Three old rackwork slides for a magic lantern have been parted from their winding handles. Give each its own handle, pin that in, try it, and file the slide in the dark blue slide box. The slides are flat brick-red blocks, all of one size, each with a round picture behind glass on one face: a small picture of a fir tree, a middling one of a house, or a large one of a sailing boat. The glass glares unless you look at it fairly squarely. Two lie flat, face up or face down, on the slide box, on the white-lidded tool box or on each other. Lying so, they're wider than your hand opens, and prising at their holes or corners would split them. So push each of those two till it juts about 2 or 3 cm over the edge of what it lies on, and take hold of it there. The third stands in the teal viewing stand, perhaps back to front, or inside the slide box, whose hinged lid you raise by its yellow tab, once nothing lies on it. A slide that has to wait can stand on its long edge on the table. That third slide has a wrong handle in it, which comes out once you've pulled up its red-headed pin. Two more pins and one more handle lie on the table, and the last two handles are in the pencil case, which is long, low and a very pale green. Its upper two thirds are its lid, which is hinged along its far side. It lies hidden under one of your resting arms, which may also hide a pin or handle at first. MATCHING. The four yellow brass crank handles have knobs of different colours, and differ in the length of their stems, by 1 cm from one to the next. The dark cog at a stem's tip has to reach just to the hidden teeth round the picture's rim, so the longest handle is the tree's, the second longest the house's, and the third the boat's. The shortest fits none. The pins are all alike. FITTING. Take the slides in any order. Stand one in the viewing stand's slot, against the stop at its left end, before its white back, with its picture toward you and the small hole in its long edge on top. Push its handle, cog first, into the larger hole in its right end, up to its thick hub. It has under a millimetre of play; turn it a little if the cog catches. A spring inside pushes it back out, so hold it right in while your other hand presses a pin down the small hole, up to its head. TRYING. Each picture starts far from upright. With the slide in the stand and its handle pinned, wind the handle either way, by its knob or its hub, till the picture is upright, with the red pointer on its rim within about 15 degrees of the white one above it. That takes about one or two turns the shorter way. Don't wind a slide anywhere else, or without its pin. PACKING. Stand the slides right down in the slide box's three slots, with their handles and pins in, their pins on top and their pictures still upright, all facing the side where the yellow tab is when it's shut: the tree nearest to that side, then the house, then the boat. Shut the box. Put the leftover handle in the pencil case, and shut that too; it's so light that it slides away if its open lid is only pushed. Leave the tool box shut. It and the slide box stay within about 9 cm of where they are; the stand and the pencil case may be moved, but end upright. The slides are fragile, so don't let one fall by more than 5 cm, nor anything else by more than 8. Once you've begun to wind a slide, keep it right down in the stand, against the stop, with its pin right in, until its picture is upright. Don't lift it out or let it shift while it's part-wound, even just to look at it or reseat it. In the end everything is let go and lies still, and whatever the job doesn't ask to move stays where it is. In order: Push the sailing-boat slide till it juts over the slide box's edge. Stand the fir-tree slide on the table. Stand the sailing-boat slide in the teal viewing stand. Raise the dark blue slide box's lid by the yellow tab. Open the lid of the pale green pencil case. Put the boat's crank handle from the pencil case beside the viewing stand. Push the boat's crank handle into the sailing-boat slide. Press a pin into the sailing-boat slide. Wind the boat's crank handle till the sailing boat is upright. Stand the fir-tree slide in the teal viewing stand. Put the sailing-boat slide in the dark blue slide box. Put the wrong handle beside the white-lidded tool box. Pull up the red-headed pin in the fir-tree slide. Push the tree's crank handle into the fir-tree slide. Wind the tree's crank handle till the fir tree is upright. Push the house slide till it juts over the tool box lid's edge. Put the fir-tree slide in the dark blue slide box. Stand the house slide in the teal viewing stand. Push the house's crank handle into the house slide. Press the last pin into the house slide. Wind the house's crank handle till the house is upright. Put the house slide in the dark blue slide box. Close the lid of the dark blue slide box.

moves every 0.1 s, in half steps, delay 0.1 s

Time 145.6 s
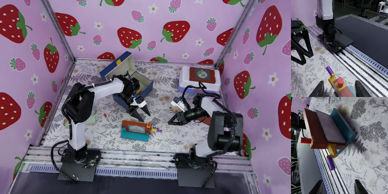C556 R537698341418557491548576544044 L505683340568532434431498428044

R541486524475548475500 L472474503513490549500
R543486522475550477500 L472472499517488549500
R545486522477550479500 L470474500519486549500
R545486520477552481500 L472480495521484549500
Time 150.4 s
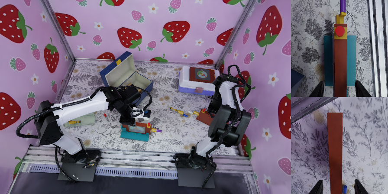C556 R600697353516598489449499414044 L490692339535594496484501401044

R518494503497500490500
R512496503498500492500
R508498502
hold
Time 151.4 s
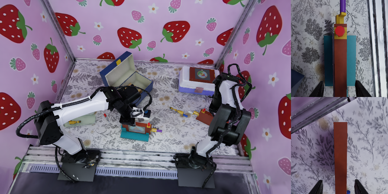C556 R603696354521597488448501414044 L490692339535594496484501401044

R500538502 L510532501500500498500
R500542498 L512532501
R502534500 L512530501
R502524502 L512518503
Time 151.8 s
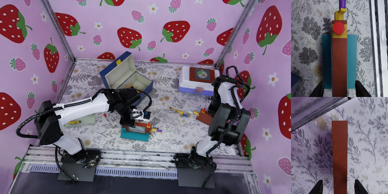C556 R603700354521597488448501414044 L490696339535594496484501401044

R500522500 L512518501
R500522498 L510520499
R498526494 L508526498
R498526494 L506526498
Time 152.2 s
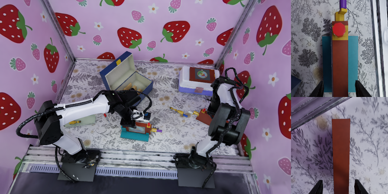C556 R603703354522597489448501414044 L491698339536593496484502401044

R498524494 L506524500
R500518496 L506518500
R500512498 L508512500
R500508498 L508510502
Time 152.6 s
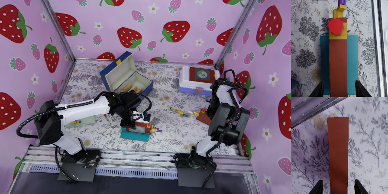C556 R602705353522597489449501414044 L491700338536593496484502401044

R500508496 L506510500
R498508496 L504510502
R498506496 L504510500
L504510500
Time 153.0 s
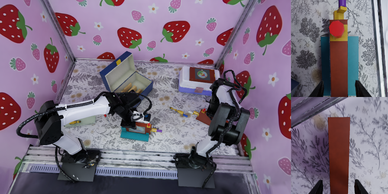C556 R603706353522597489449501414044 L491700339537593496484502401044

L502506500
hold
hold
hold
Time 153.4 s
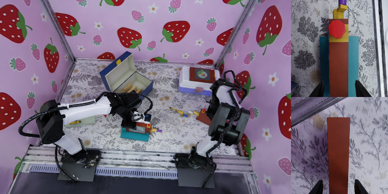C556 R603706353521597489450501414044 L492701338536593496484501401044

hold
hold
hold
R500498500500500500460 L500498500500500502460
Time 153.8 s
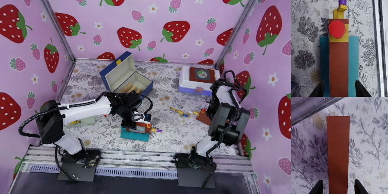C556 R602706353521597489450501414044 L492701338536593496484501401044

R500498500500500500460 L500498500500500502460
R500498500500500500478 L500498500500500502477
R500498500500500500481 L500498500500500502481
R500498500500500500481 L500498500500500502481
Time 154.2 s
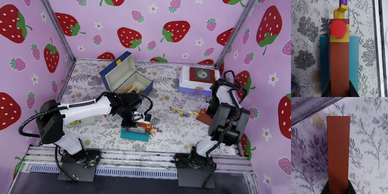C556 R602706353521597489450501414020 L492701338536593496484501401020

R500498500500500500481 L500498500500500502481
hold
hold
hold
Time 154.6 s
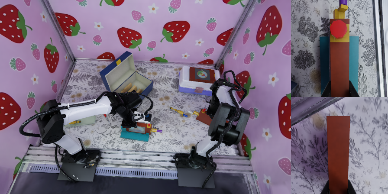C556 R602706353521597489450501414020 L492701339535593495484501401020

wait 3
L498484498
L496466496498500502490
L496448496
L496438496
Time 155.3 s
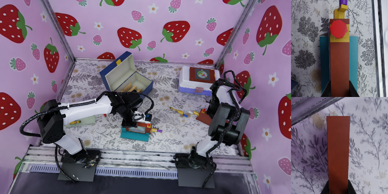C556 R602706353521597489450501414020 L492699338534594495484501401020

L494430496
L494424494
L496414496
L496408496
